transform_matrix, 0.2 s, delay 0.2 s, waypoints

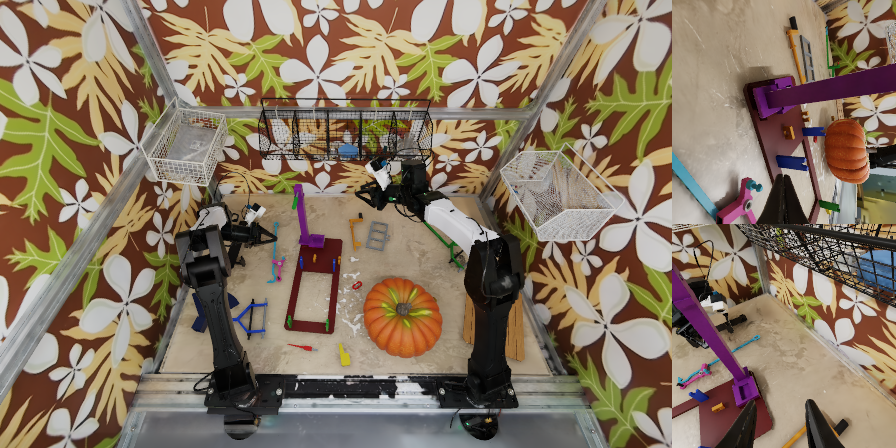R 526 -17 245, 46 81 -37, 84 -53 -12, 35. L 450 282 92, 14 -89 -44, -28 -46 84, 0. Camera -118 66 881, 63 0 -78, 0 -100 0
right matrix: 0.289 0.842 0.455 0.526 0.260 -0.527 0.810 -0.017 0.922 -0.116 -0.371 0.245; gripper: 0.035
left matrix: 0.950 -0.279 0.141 0.450 -0.003 -0.458 -0.889 0.282 0.312 0.844 -0.436 0.092; gripper: 0.000

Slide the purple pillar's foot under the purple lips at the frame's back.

right matrix: 0.315 0.830 0.460 0.526 0.260 -0.541 0.800 -0.022 0.913 -0.132 -0.386 0.242; gripper: 0.036
left matrix: 0.825 -0.545 0.147 0.462 -0.117 -0.420 -0.900 0.269 0.553 0.725 -0.411 0.089
